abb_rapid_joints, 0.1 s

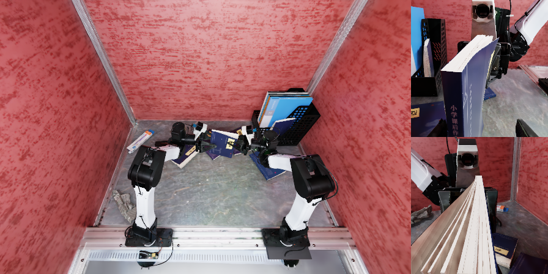R joints 11 107 53 57 -67 6, 386 -67 229, 21 98 1, 98 -21 -4, 14. L joints -16 118 69 51 78 -6, 389 11 221, -9 -100 0, -99 9 6, 58. Camera -119 62 883, 63 -1 -78, 0 -100 1
T_ROB_R: MoveAbsJ [11.3,106.9,52.8,56.7,-66.6,5.8], vmax, fine, tool0;
T_ROB_R: g_MoveTo 13.8;
T_ROB_L: MoveAbsJ [-16.4,117.9,69.1,51.4,77.9,-6.0], vmax, fine, tool0;
T_ROB_L: g_MoveTo 58.2;

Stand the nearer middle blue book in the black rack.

T_ROB_R: MoveAbsJ [11.3,107.3,51.6,56.6,-68.0,5.3], vmax, fine, tool0;
T_ROB_R: g_MoveTo 0.0;
T_ROB_L: MoveAbsJ [-16.2,118.3,69.0,52.3,78.3,-7.0], vmax, fine, tool0;
T_ROB_L: g_MoveTo 59.3;
